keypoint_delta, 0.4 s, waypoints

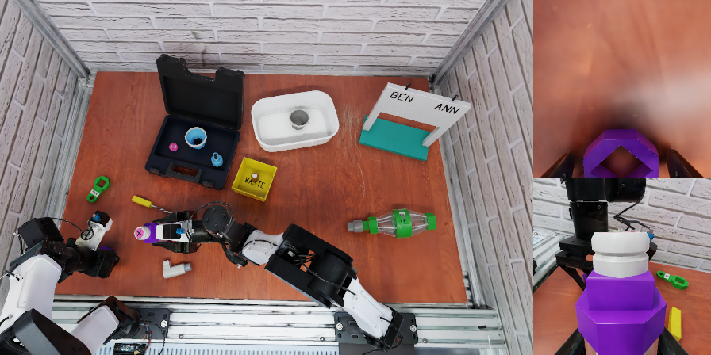R -263 814 149, -99 12 -2, -4 -18 98, 46. L -432 895 101, 5 98 17, 96 0 -29, 74. Camera 911, 1 94 34, 100 -1 0

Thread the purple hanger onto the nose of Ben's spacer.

R500500500498492544502509456 L500501500496499502504499498
